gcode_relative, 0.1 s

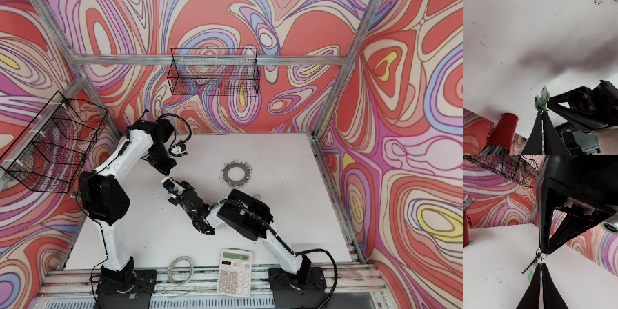R 349 180 131, 78 63 1, 60 -74 29, 2. L 368 195 164, -2 0 -100, -64 -76 1, 1. Camera -121 -65 873, 63 -1 -77, -2 -100 0

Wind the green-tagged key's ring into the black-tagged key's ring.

T1 G91 G1 X-0.5 Y-0.2 Z0.0 A0.0 B0.0 C0.0 S0.0
T2 G91 G1 X-0.3 Y0.7 Z1.0 A-1.9 B-2.2 C0.0 S0.0
